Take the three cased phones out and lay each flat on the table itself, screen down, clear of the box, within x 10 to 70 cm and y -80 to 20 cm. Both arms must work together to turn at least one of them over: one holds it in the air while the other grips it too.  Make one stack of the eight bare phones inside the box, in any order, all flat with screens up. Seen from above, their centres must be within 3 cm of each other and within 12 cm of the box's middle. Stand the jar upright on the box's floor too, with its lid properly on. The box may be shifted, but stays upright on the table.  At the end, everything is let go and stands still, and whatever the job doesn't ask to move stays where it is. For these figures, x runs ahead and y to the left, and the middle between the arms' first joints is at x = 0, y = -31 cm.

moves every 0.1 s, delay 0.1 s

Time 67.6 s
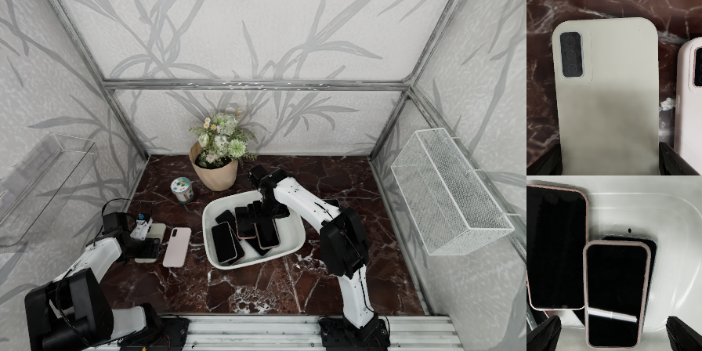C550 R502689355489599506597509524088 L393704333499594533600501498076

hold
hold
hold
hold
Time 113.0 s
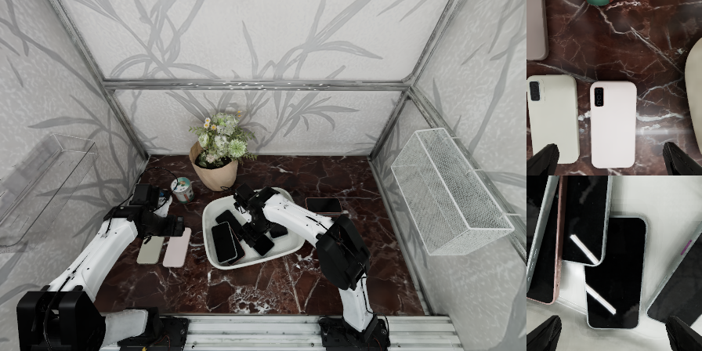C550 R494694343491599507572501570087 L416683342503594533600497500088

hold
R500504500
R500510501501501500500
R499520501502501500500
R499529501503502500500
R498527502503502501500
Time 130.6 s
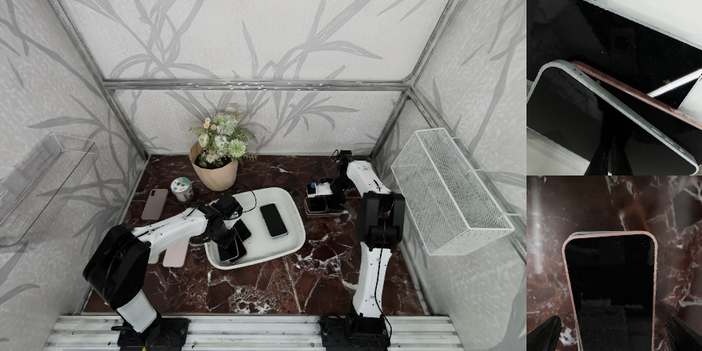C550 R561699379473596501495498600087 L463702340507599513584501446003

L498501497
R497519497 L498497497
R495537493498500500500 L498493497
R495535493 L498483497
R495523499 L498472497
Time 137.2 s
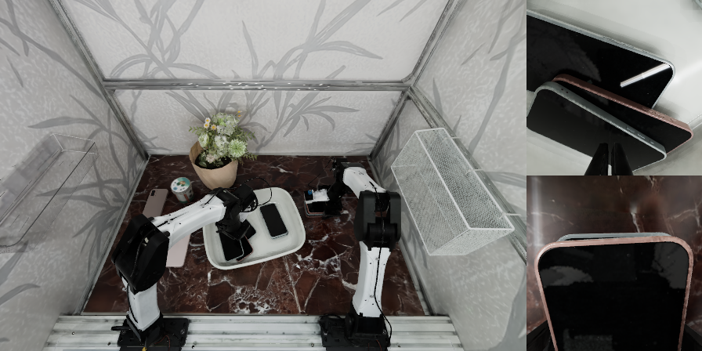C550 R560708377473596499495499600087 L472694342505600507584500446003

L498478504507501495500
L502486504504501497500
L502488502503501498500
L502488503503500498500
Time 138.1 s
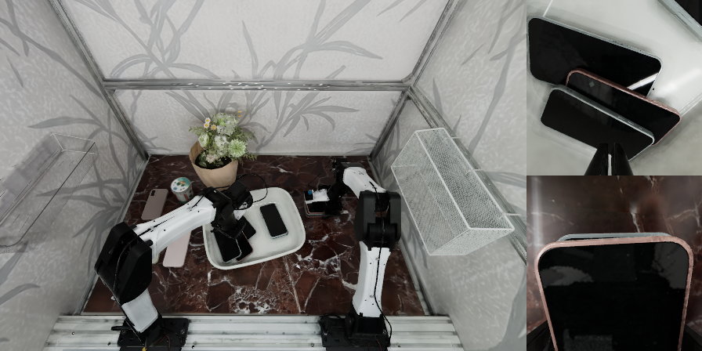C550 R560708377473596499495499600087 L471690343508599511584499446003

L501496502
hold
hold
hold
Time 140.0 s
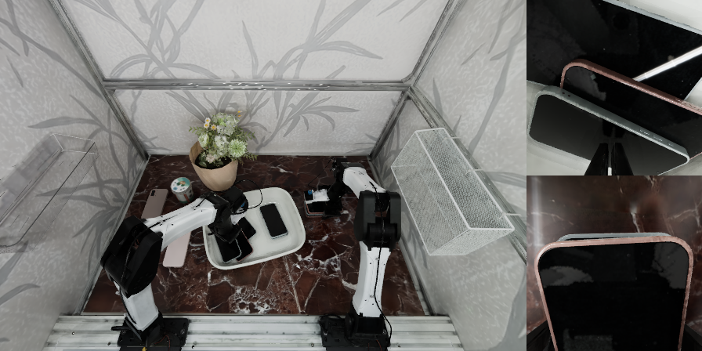C550 R560708377473596499495499600087 L466701343504600505583500444003

L498515494497501501500
L498515493496500501500
L497515492496500501500
L497514492496500502500
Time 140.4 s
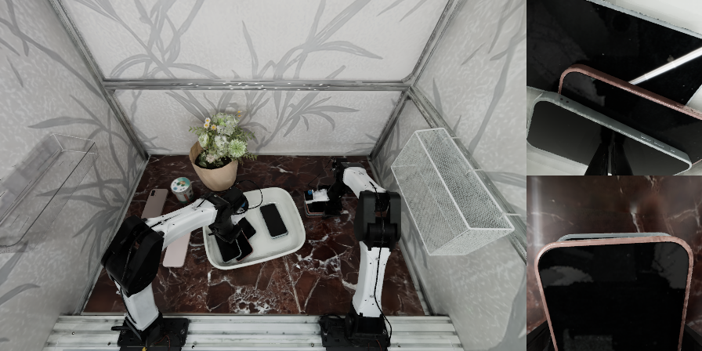C550 R560708377473596499495499600087 L466702343504600506582500443003

L497513493496500502500
L497512493496500502500
L497512493496500502500
L497512493496500502500
L497512493496500502500
L497512493497500502500
L497512493497500502500
L497512493496500502500
L497512493496500502500
L497512493496500502500
L503512495496500502500
L510512497496500502500
L518513500497500502500
L525513503
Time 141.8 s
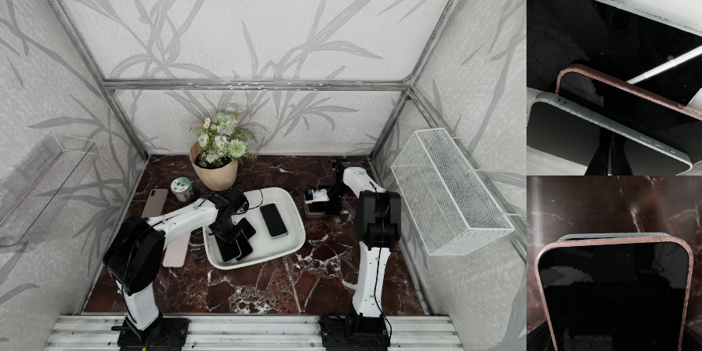C550 R560708377473596499495499600087 L466702343502600504583500444003

L531514505
L536514506500500497500
L539515508501500494500
L541515509501500493500
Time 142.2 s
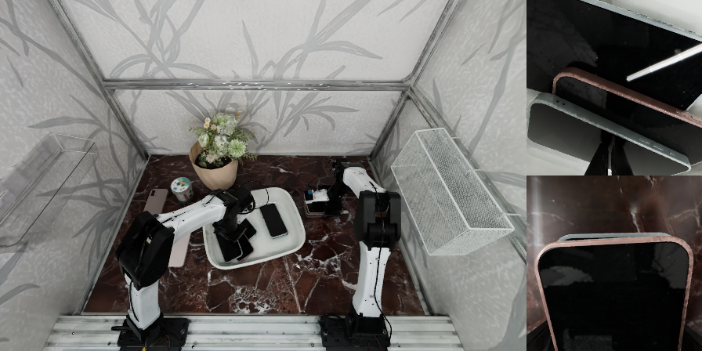C550 R560708377473596499495499600087 L468702343496600502583505444003

L543516510501500492500
L546516511502501491500
L540507509502501491500
L535498508503501490500
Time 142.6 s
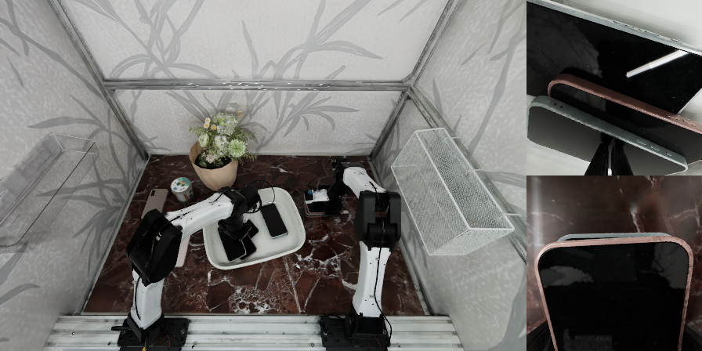C550 R560708377473596499495499600087 L473701344494600501583506444003

L523486505504500489500
L513474503505500489500
L501466500508500488500
L488458498511500487500
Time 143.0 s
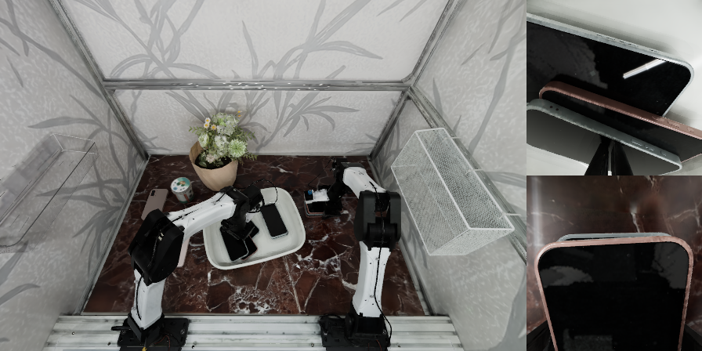C550 R560708377473596499495499600087 L475701344498600501582503443003

L482456497512500489500
L483458503512500490500
L493470505509501493500
L499481504506501496500
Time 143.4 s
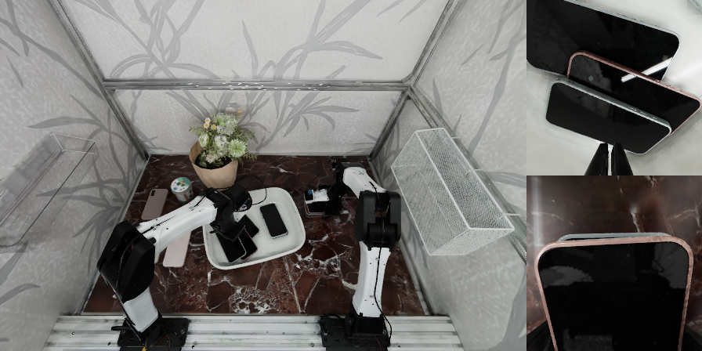C550 R560708377473596499495499600087 L469692341506600508583499444003

L502486504505501497500
L502486503505501497500
L502486503504501497500
L503485504505501497500
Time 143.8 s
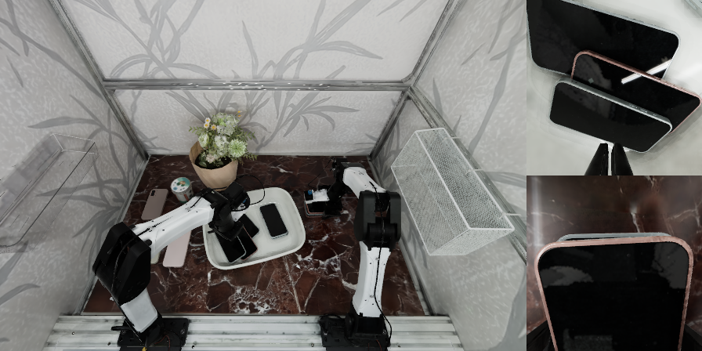C550 R560708377473596499495499600087 L469691341507599509583499444003

L503485504504500497500
L502488504504500498500
L502493503
L502496503
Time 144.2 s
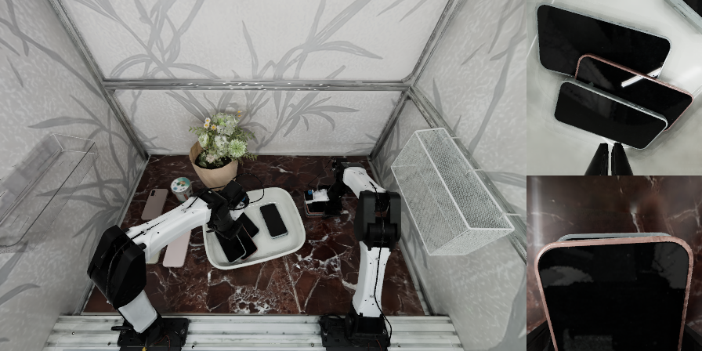C550 R560708377473596499495499600087 L469688342509599512582499443003

L502498503
L502498503
L501499502
hold
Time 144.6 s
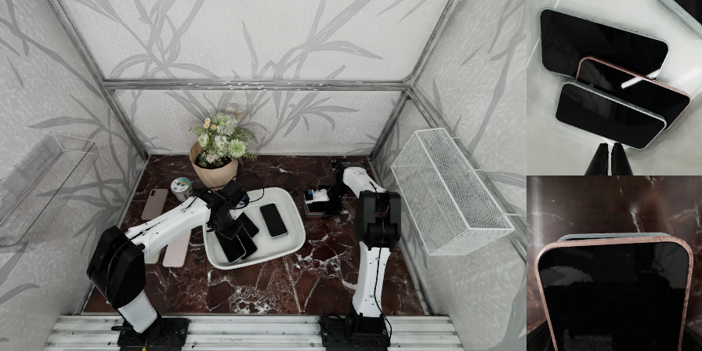C550 R560708377473596499495499600087 L469688342510599512582499443003

hold
hold
R500500500500500500469 L500495500
R500500500500500500469 L500490500
R500500499500500500483 L500476500
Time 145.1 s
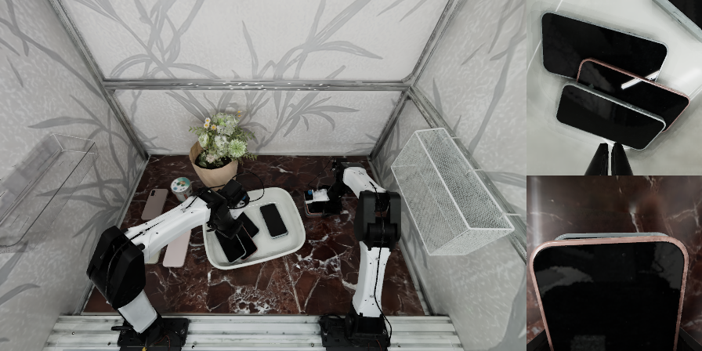C550 R560708377473596499495499600073 L470687343510599513582499443003

R500500500500500500484 L498466498
R500500500500500500484 L491457498501497499540
R500500500500500500484 L483454498502494498540
L461467508508489495540
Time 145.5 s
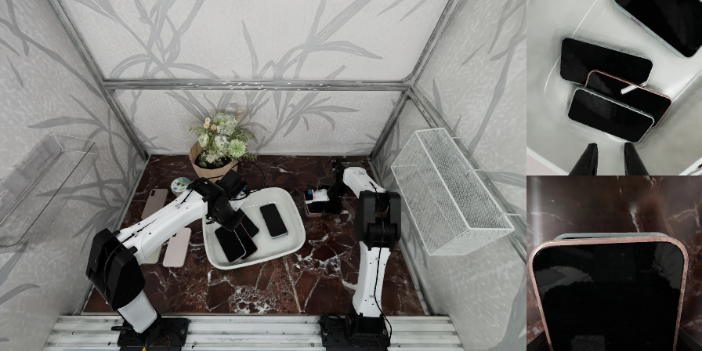C550 R560708377473596499495499600073 L471676345513598517583499444032

L443480521513484492540
R500496500 L431501531517481491538
R500492500 L433514537520481491518
R500479500500502500490 L441523543524484491500
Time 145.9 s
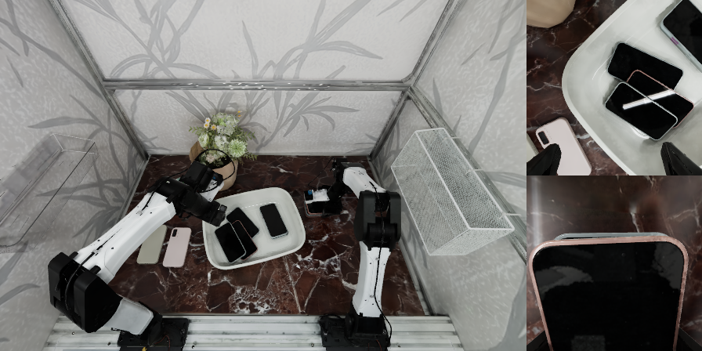C550 R560708377473596499495499600073 L452669351515593533592499461086

R500467499500503500490 L445524548527485491500
R494448499501512500490 L447524552530485492500
R488432499502521499490 L448521555532485493500
R469420495503533497490 L452522555533486495500
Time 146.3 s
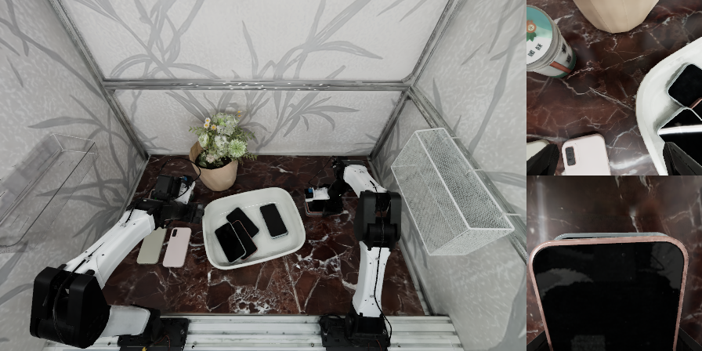C550 R559704376473596496503505600073 L428682362510583555599499484088

R454407491505542496490 L453524555534487497500
R438410488506550496490 L463526549530489499500
R431420486505556497490 L471525542527490500500
R427442484504561498490 L483512533523493500500
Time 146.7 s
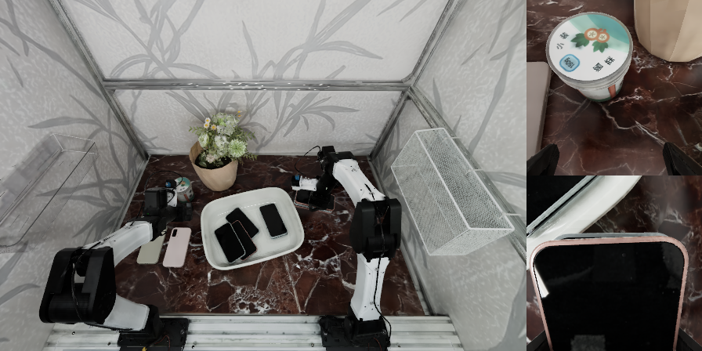C550 R542685372482598505541502591073 L415696373503569573600499498088

R423458484503563499490 L488503526520494500500
R431482487504563499490 L491495518515495500500
R441498493506562499490 L493495511511496500500
R460520503507552499490 L494499504506497500500
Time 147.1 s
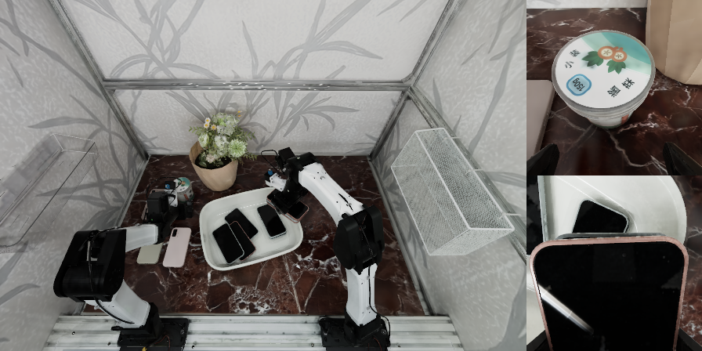C550 R515681362490599508579503561073 L413696380500557582600499500088

R474536510508542499490 L495504500503498500500
R489537516509529500490 L495508497
R496530519510519500490 L495510496
R496513522512511502490 L496509497
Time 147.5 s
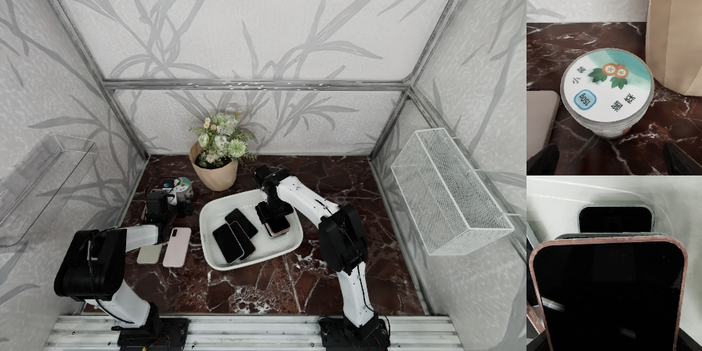C550 R509697358498600506594500534073 L413696380500554584600499501088

R495502524513507503490 L498505499
R496494522513504503490
R498492518510503502490
R500490515509502501490
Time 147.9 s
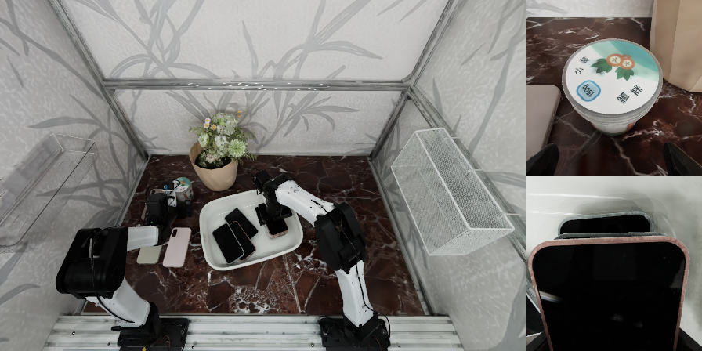C550 R508700361497599510595500530073 L412696380499554584600499502088

R500489513508502501490
R500489513508502501490 L500502499
R500489513508502501490
R501489512507502501490
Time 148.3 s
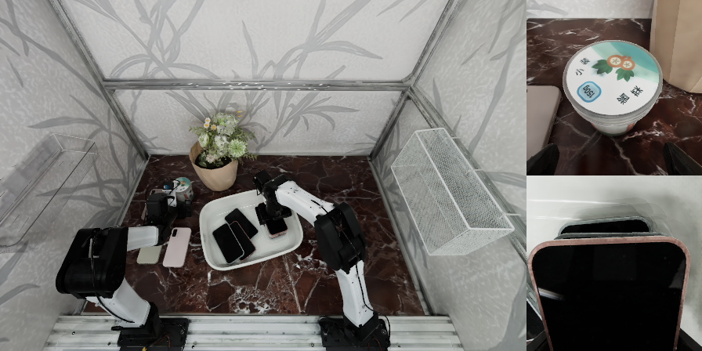C550 R508701362497599512596499529073 L412697380499554584600499502088

R500489510506501501490
R499489507505501501490
R499489505504500501490
R499490503503500501490
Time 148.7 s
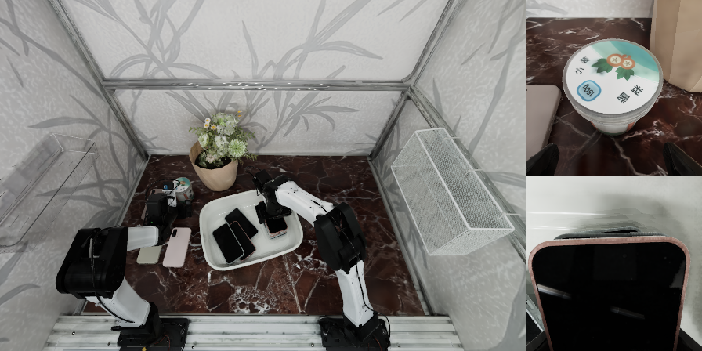C550 R508700363498599515596498528073 L412697380499554584600499502088

R499490502
R499491502
R499494501
hold
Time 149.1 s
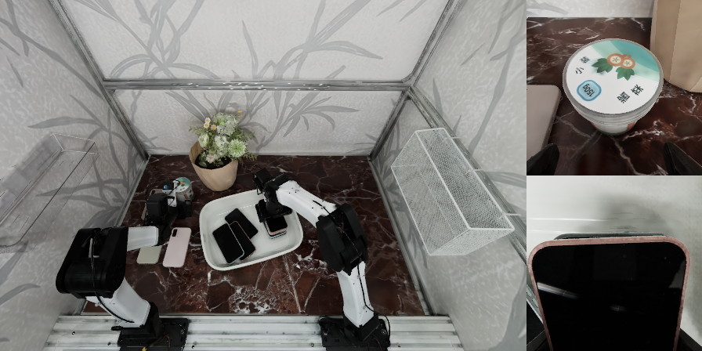C550 R508698364497599517596498528073 L412697380499554584600499502088

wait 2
R497504500498498501490
R494506500497496502490
R493509499497496502490
R492512499497497502490
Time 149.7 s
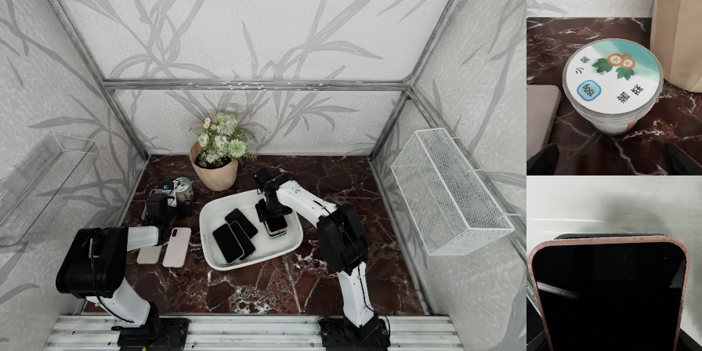C550 R508698364496598517596499529073 L412697380499554584600499502088

R493515499497497501490
R494518500497498501490
R494518500497498501490
R495518499497498501490
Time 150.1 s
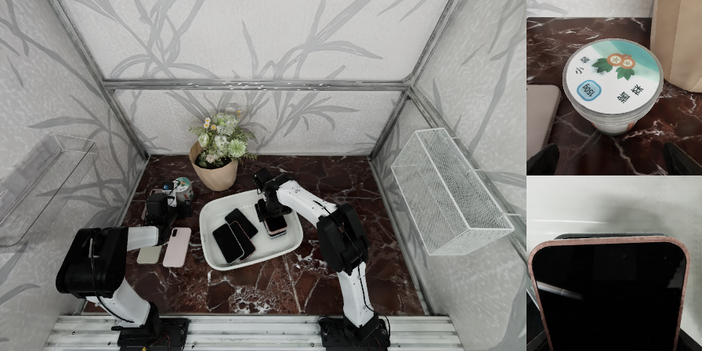C550 R508698364495598517595499530073 L412697380499554584600499502088

R496518498496498500490
R497518497496498500490
R497519496496498500490
R497519496496498500490
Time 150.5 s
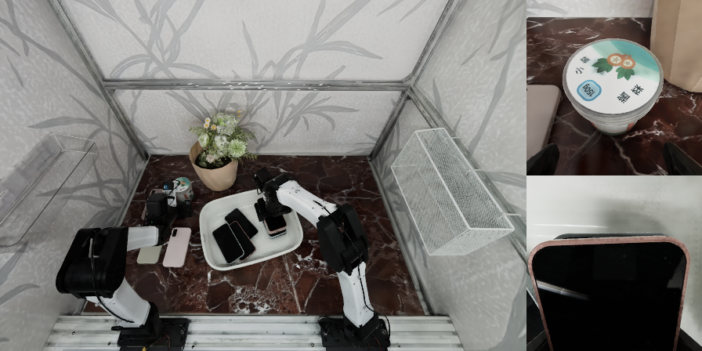C550 R507698365494598518595500530073 L412697380499554584600499502088

R498518496496498499516
R500515496496499499516
R500509496497499499513
R502508495497500498500
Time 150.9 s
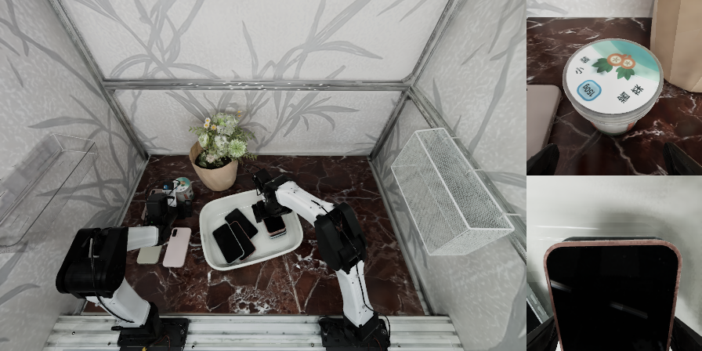C550 R506700365493598518595501531087 L412697380499554584600499502088

R503508495497500498500
R503508495497500498500
R503501495497500498500
R503494495
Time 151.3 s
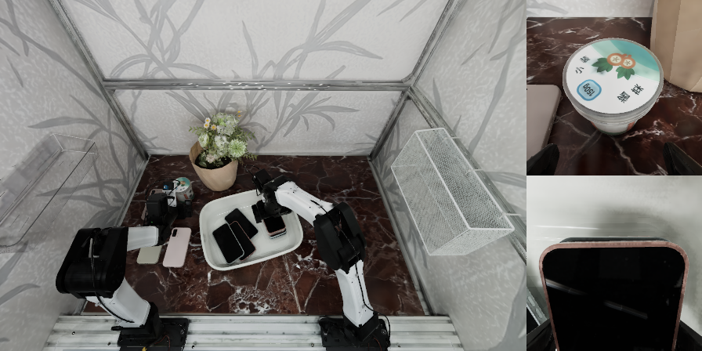C550 R506701365494598517595500531087 L412697380499554584600499502088

R502477496
R500461499
R499448500
R501443498
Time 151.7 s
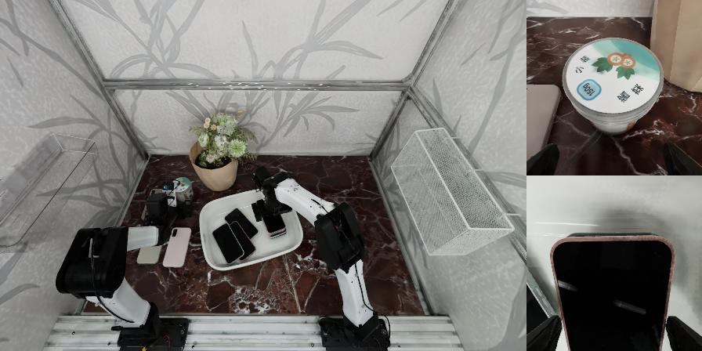C550 R506694366494599516595500531087 L412697380499554584600499502088

R499443489501497499500
R496444482502495497500
R479462464507488496500
R462473451513483496500
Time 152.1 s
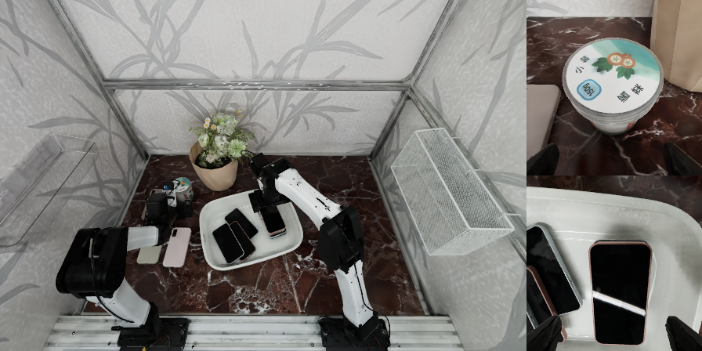C550 R502680364494598518594500535087 L412697380499554584600499502088

R451488443519480497500
R445495449523480500500
R445502462526483503500
R446506472527486506500
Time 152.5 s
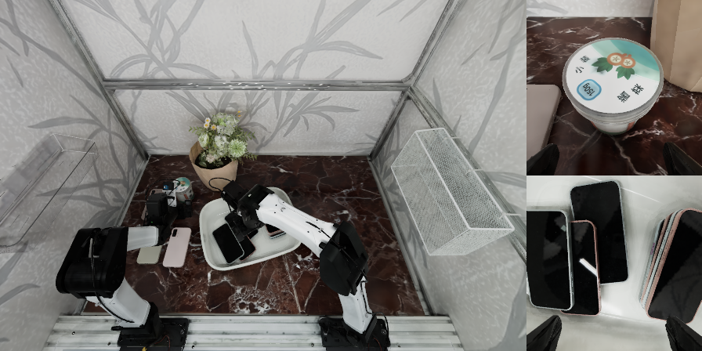C550 R487683343494597525582490557087 L412697380499554584600499502088

R453508482525489508500
R459506489523492510500
R470498502519496511500
R478493509516498511500
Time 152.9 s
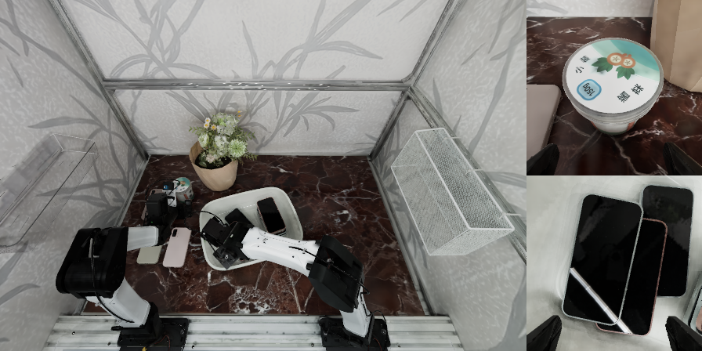C550 R474693332488591539571481567087 L412697380499554584600499502088

R487489510511499508500
R492488506508500506500
R495487503506500504500
R497488502505500503500
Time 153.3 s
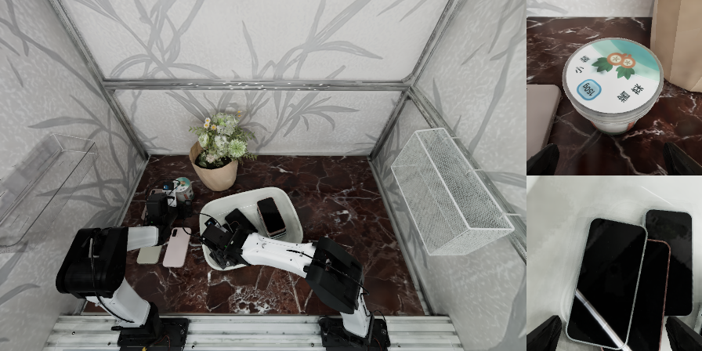C550 R470694334482587546572480567087 L412697380499554584600499502088

R498488502504500502500
R499488502504500502500
R499488501504501502500
R499489501503501502500
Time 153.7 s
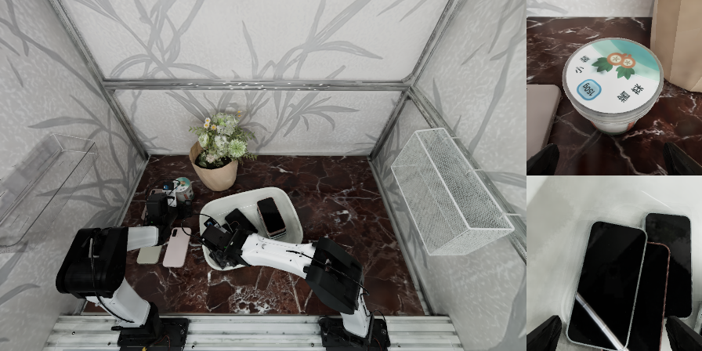C550 R470694334482586548571478567087 L412697380499554584600499502088

R499490502502501502500
R499494503
R500497503
R500499502
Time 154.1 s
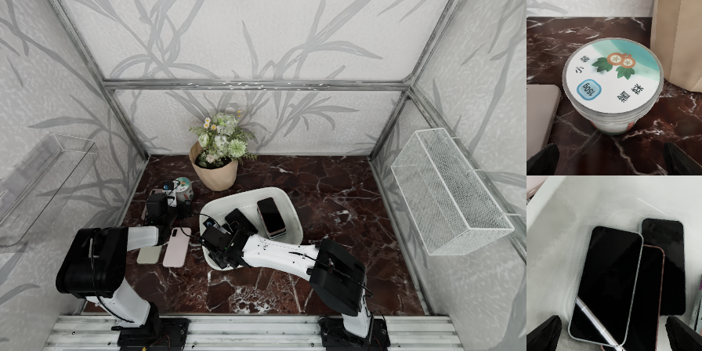C550 R470692334481585549572478566087 L412697380499554584600499502088

R500499502
R500499502
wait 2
R497502503
R494504506500500502500
R488511514501501503500
R483519521501501503500
R481527525
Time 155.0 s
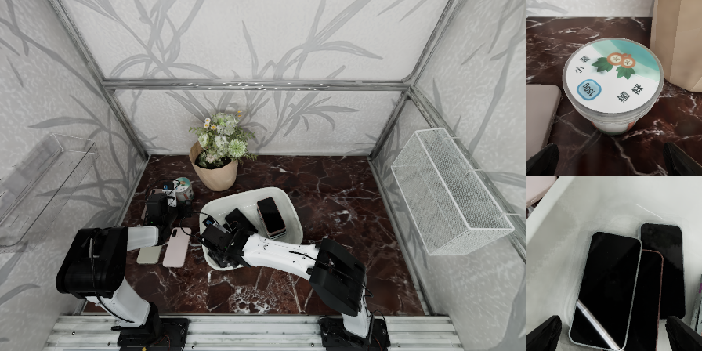C550 R468691336478583551573479565087 L412697380499554584600499502088

R483535523499501501500
R488533516
R491528510
R493520505
